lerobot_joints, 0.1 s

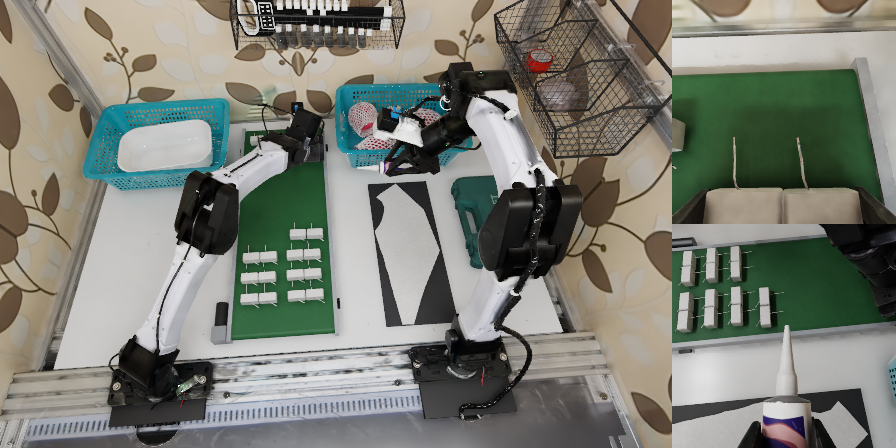R joints 1 101 101 -83 -42 -80, 339 -184 244, 7 68 -73, 99 -11 -1, 25. L joints -33 152 131 -30 -22 -24, 586 8 41, 71 -1 -71, -2 -100 -1, 76. Camera -161 -40 851, 52 -3 -85, -7 -100 0
{"right_j1.pos": 1.4, "right_j2.pos": 101.5, "right_j3.pos": 101.2, "right_j4.pos": -82.9, "right_j5.pos": -41.9, "right_j6.pos": -79.7, "right_grip.pos": 27, "left_j1.pos": -33.0, "left_j2.pos": 151.8, "left_j3.pos": 131.1, "left_j4.pos": -29.9, "left_j5.pos": -21.8, "left_j6.pos": -23.5, "left_grip.pos": 81}

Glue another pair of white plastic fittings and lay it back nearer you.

{"right_j1.pos": 1.4, "right_j2.pos": 101.5, "right_j3.pos": 101.2, "right_j4.pos": -82.9, "right_j5.pos": -41.9, "right_j6.pos": -79.7, "right_grip.pos": 0, "left_j1.pos": -33.1, "left_j2.pos": 151.9, "left_j3.pos": 131.8, "left_j4.pos": -30.6, "left_j5.pos": -21.8, "left_j6.pos": -23.6, "left_grip.pos": 64}
